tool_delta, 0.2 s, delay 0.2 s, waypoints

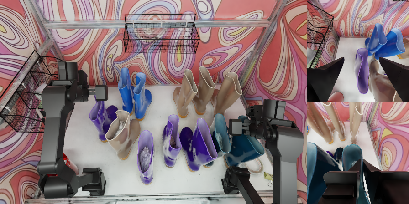R 383 602 375, 16 76 62, 99 -10 -13, 2. L -274 526 492, -2 71 71, 100 0 4, 86. Camera 874, -1 77 64, 100 1 0

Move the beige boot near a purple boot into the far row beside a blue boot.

R500500502500500500522 L500501500501500500499
